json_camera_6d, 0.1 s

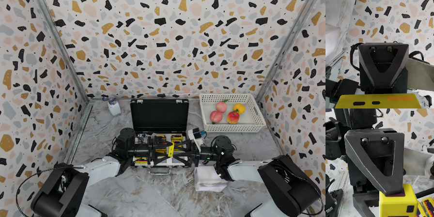R 58 178 751, -100 -6 6, 9 -46 89, 59. L 24 175 761, 99 2 16, 9 -89 -45, 60. Camera 873, 0 -67 -74
{"right": {"position": [0.058, 0.178, 0.751], "rotation": [0.027, -0.887, -0.461, 0.087, -0.457, 0.885], "gripper": 0.059}, "left": {"position": [0.024, 0.175, 0.761], "rotation": [-0.136, -0.463, 0.876, 0.093, -0.886, -0.454], "gripper": 0.060}}

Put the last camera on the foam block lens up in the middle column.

{"right": {"position": [0.085, 0.180, 0.751], "rotation": [0.028, -0.888, -0.459, 0.090, -0.455, 0.886], "gripper": 0.060}, "left": {"position": [0.010, 0.190, 0.774], "rotation": [-0.162, -0.574, 0.803, 0.404, -0.781, -0.477], "gripper": 0.047}}
